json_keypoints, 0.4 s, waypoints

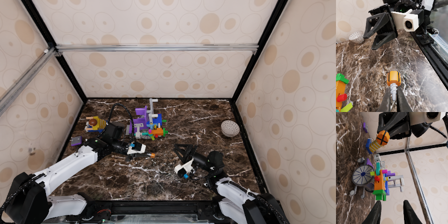R 233 -105 199, 49 87 3, 10 -9 99, 33. L 204 32 198, -8 -90 -42, -96 18 -22, 9. Camera -109 -58 888, 64 -1 -77, 0 -100 1
{"right": {"points": [174.4, -209.5, 195.4, 230.4, -102.5, 172.4, 235.9, -107.3, 225.0]}, "left": {"points": [212.9, 140.7, 248.5, 189.9, 35.1, 194.5, 217.7, 29.8, 200.7]}}

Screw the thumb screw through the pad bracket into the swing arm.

{"right": {"points": [164.9, -178.5, 193.6, 198.0, -60.7, 181.1, 180.2, -62.6, 231.7]}, "left": {"points": [217.2, 139.0, 254.4, 193.1, 29.7, 209.7, 214.4, 24.5, 216.9]}}
